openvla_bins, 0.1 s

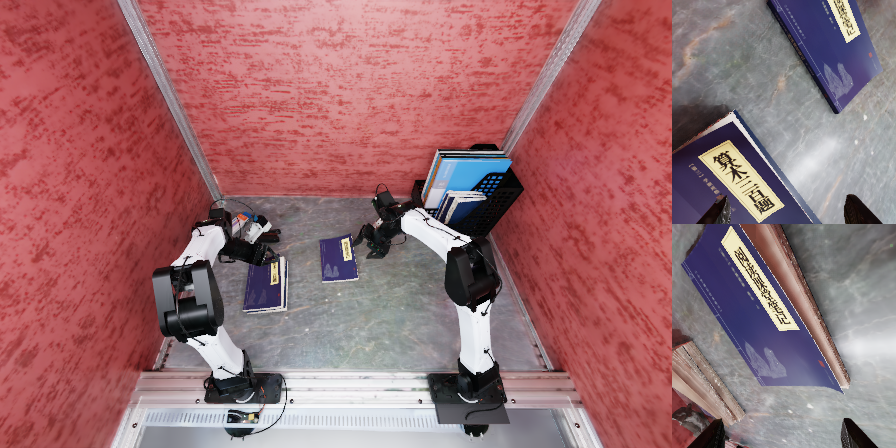R 87 90 927, -52 52 68, 79 60 14, 59. L -214 108 879, 61 31 73, 74 9 -67, 59. Camera 883, 1 -63 -78

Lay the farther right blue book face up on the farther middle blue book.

129 125 132 135 108 128 168 141 126 136 116 127 120 168
